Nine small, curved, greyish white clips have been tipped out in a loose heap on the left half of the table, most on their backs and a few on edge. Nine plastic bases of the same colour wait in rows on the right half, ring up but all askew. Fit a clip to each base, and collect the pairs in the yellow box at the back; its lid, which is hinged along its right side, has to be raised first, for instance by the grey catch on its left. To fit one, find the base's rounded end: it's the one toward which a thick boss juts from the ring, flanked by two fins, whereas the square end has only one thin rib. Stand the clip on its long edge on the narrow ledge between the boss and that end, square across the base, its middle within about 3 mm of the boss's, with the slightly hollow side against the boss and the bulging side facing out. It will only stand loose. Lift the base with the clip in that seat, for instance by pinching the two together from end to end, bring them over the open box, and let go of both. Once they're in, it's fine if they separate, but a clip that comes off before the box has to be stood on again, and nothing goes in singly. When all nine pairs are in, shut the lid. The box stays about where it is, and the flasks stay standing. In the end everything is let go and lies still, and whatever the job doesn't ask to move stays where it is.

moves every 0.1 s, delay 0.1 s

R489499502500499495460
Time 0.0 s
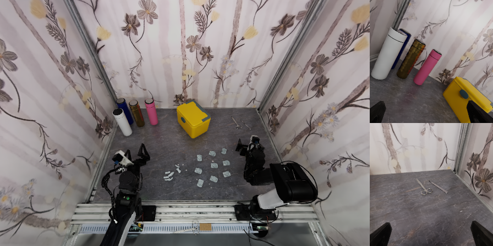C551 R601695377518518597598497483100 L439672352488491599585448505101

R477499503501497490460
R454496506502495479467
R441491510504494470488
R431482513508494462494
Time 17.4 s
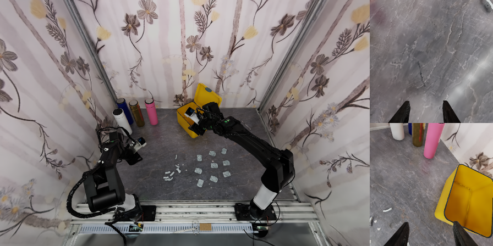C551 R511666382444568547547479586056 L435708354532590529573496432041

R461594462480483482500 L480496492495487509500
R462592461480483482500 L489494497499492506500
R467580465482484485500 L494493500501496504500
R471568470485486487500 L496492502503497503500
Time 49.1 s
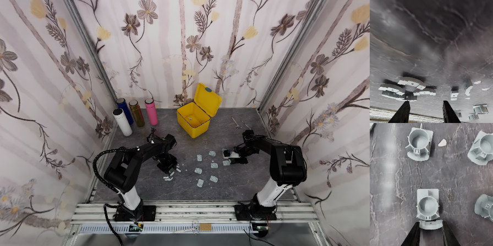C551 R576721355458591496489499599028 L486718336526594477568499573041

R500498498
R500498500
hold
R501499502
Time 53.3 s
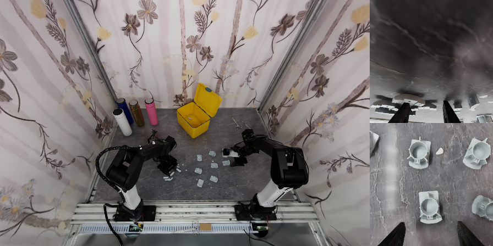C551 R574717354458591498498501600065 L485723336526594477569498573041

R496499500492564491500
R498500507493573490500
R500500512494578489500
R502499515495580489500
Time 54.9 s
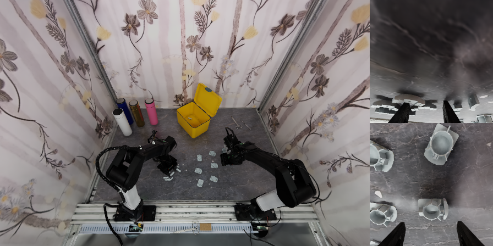C551 R569716351496599516599502512065 L485723336526594477569499573041

R500498506
R500499504
R500500502
hold
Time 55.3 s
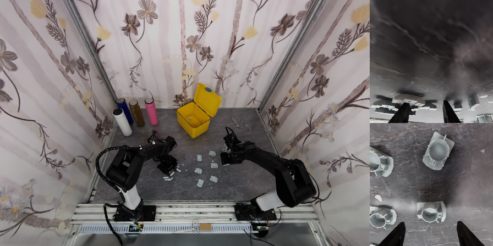C551 R569715352497598518599501512065 L485723336526594477569499573041

hold
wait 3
R500505500
R500509500
R501513500500500500500
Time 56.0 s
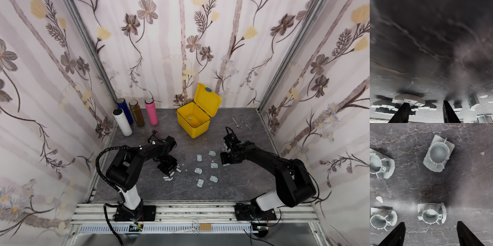C551 R569716353497598519599501512065 L485723336526594477569499573041

R501516498
R502518496
R502518496
R502513497
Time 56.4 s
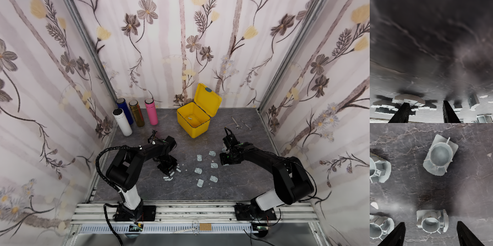C551 R569719354496598520599501512065 L485723336526594477569499573041

R502508497
R502505497
R502505496
R503505495
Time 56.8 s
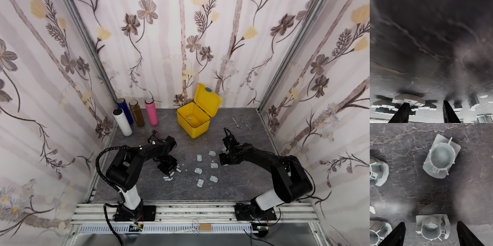C551 R569720354496598521599501512065 L485723336526594477569499573041

R503505494
R503504494
R502503496
R501501499
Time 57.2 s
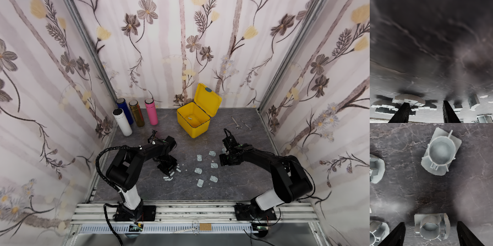C551 R569721353496598520599501512065 L485723336526594477569499573041

hold
hold
R500500500500500500470 L500500500500500501482
R500500499500500500470 L500500500500500500482
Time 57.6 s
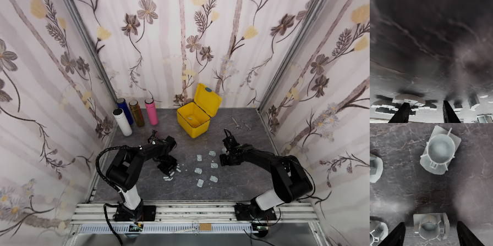C551 R569722353497598519599501512059 L485723336526594477569499573037

R500500499500500500483 L500500500500500500490
R500500499500500500495
R500500500500500500495
R500500500500500500495
R500500500500500500505 L500500500500500500506
hold
R500489499 L500491501
R501478499 L501481501
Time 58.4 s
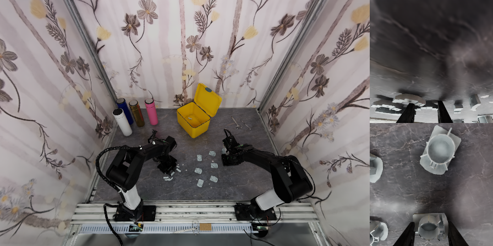C551 R570722353497598519599501512041 L485723336526594477569499572028

R493465508503498500500 L501473503504505500500
R484454521508496501500 L503466508509511500500
R470446544516493503500 L504469513517524501500
R461446557520491503500 L505476516523534502500
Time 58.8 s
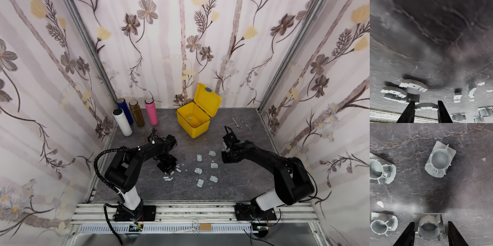C551 R568714356496597522599501513041 L485718336523595477573499568028

R456446566523490503500 L504483518527540503500
R454450570523490502500 L503485521530543504500
R453450572525489502500 L504485526532545503500
R452447575527489502500 L504486528533546503500
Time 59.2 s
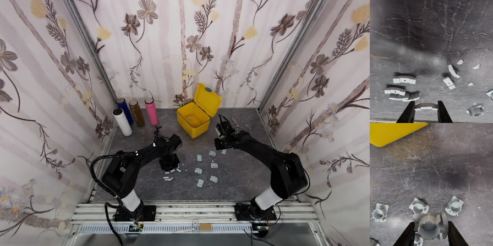C551 R555699375489591540597501523041 L487714338513599491593491535028

R450445577527489503500 L504487528533546503500
R448445579528490504500 L506487530534546503500
R446456581524491504500 L508485532534547501500
R444467582520492505500 L509484534535547499500
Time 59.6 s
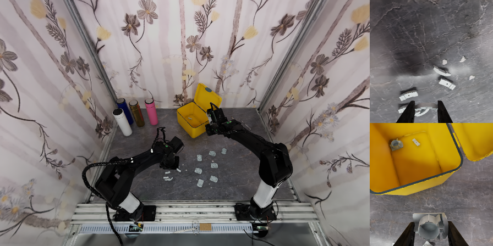C551 R540687398482579558594498533041 L486713341510599510599491488028

R445476581517493505500 L511486536532546490500
R446481577515494505500 L514487536529547482500
R458497562512495504500 L516488538526547475500
R469512549509497503500 L521486536525550471500
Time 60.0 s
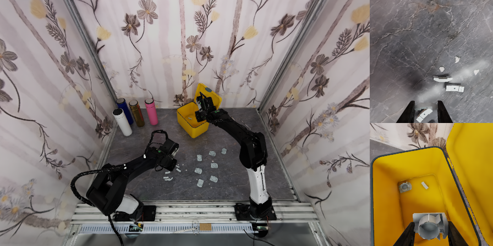C551 R525683424476569568593495538041 L484715346523594524585492448028

R478531535505498502500 L525484533526552468500
R481539533504498502500 L526485530526553467500
R482539531505498503500 L525487525525554466500
R481534531506498504500 L524484522525554466500
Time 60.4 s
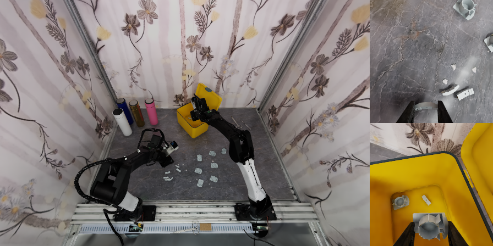C551 R520698434476569568592494539041 L485718353555582517553482417028

R483519527507499504500 L523478525526552465500
R485506525508499505500 L519476523526549465500
R489493518507499504500 L515487513521539470500
R491485514507499505500 L511498503516530475500
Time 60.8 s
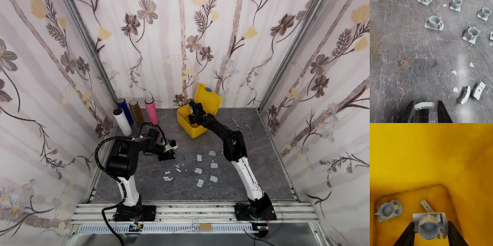C551 R517711439476570567592494540041 L488719361576565500511487401028

R492483511507499504500 L508502495511518482500
R493486509506499504500 L506501498508510487500
R494487508505500503500 L503499502507505491500
R494487508505500503500 L502503504504502494500
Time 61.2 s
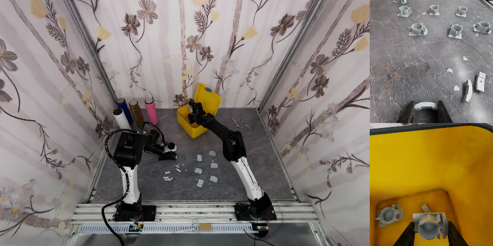C551 R516710441475568569592494540041 L490722361585551486485497401028

R495489507504500503500 L501503505503501495500
R496494505503500502500 L500502505502500497500
R498500502 L500502505
R499503500 L499502506
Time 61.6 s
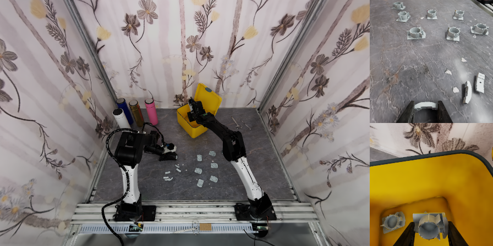C551 R515706443473564572592495540041 L491722361586548485483499401028

R500503500 L499502506
R500501499 L499502505
R499499499 L499502505
L499502505
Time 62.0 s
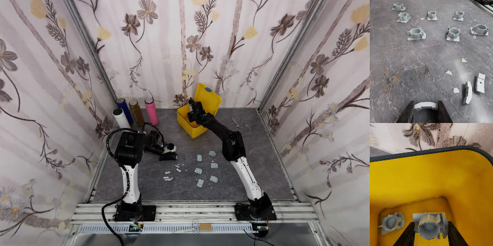C551 R515707443473565571592495540041 L491722361587547485483499401028

L499502505
L499502504
L499502503
L498502502
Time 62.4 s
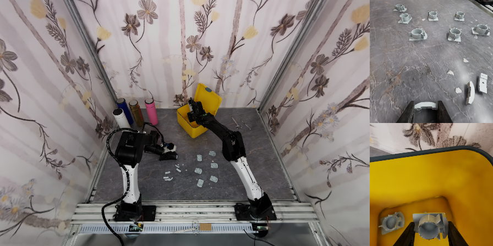C551 R515707443473565571592495540041 L491722361587546485483500401028

L499502501
L498502501
L499502500
hold
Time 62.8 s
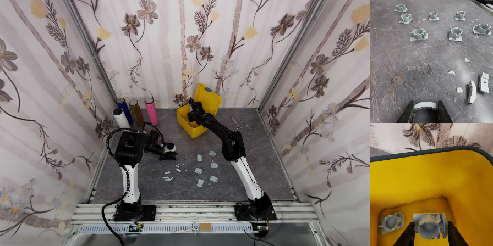C551 R515707443473565571592495540041 L491722362587547486483501401028

R501499500500500500514 L499501500500500501514
R501499500500500500513 L499501500500500501513
R500499500500500500509 L500499499499500500509
L501500497
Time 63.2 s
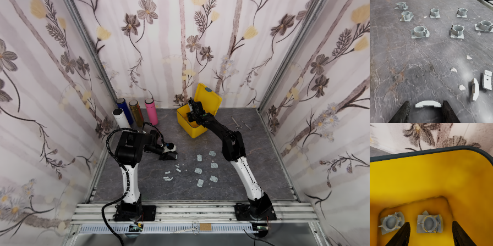C551 R515707443473565571592495540053 L490722363587548487484502401041

L501500497
L501500497
R500488494 L501500497
R501478488 L501500497
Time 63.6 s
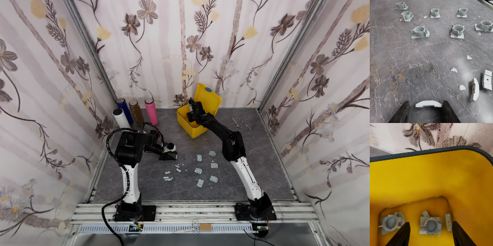C551 R515707443473565571592495540053 L490722363587548487484502401041

R504461479 L497492497
R508443472 L494485498
R508427470 L488478498498498501500
R508422469503500502500 L484472499499495501500
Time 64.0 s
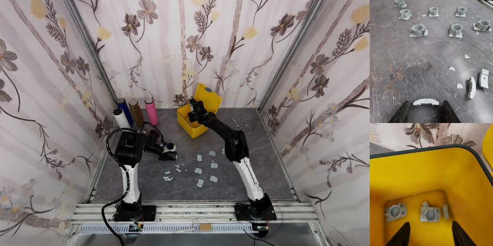C551 R517700438473566570591494540053 L489722362586549485483500401041

R501439457499493499500 L468469497497485507500
R494461444494486496500 L455467494497477512500
R480486425488475492500 L441469490494468517500
R469499411484466489500 L435474491493463520500
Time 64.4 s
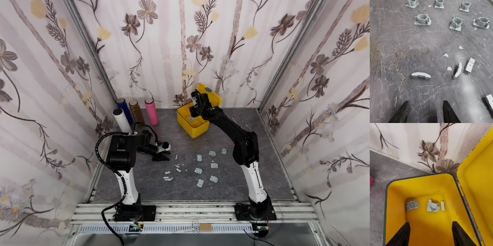C551 R517678427468564570589495545053 L477718360581559496499494400041

R464510403483460487500 L432479491491460523500
R464516400484458487500 L431482490490459524500
R469535405486461486500 L430483489489458524500
R473551411488463486500 L429485486489458524500
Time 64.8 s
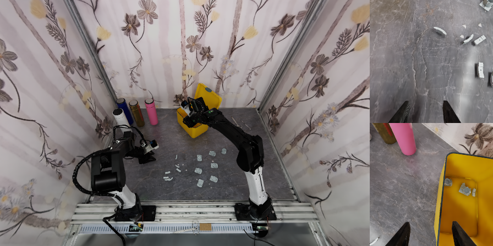C551 R505680401454576546567495574053 L454713357559578519541492409041

R475561418489465486500 L435487485489461522500
R475562422491466487500 L442488484490464520500
R478552432493470490500 L457489488493473515500
R480549440494473491500 L469488493497479511500
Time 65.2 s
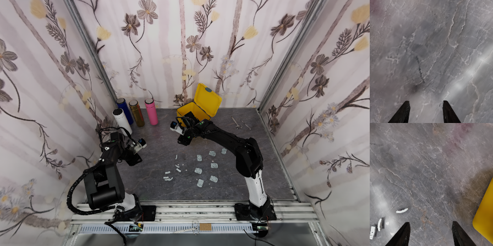C551 R496697376454587520537498593053 L434711352529592525573495432041

R487545458495480493500 L483487499501488506500
R493545472496486495500 L492486504504493503500
R500542484497492496500 L498485507506496501500
R503536489497495497500 L500484509507498499500
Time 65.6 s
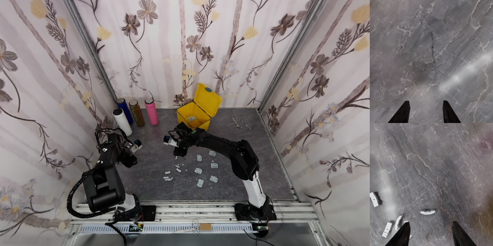C551 R490707364456589509519499598053 L427712349518596521581497442041

R502528494498497498500 L501484509508499499500
R502524495498497499500 L502484510508499499500
R503524495498497498500 L503485510508499499500
R505527493497498498500 L503490508506500498500
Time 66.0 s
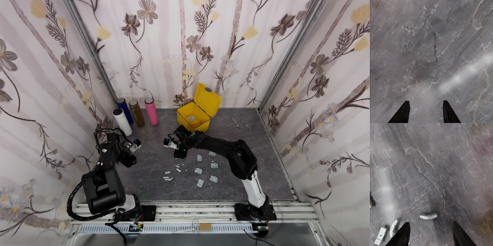C551 R490712364456589509517498599053 L427710349517596524582500443041

R505528492497498497500 L503495506503500498500
R506529492496498497500 L502499503
R505528493497498497500 L501500502
R505527493497498498500
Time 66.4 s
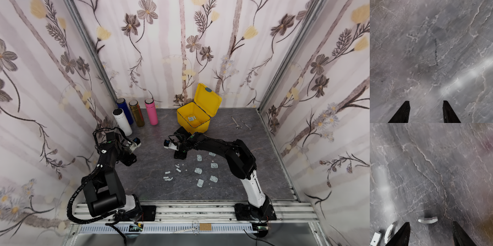C551 R489715364456589509517498599053 L428708351518595527583500444041

R506524492497498498500
R506520493497498498500
R505517492497498498500
R505515492497498497500
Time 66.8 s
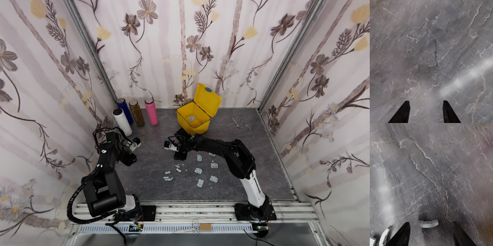C551 R489718364456589509517498599053 L428707351518594527583500444041

R506516491496498497500
R507516492496498497500
R507515492496498497500
R505511494497499498500
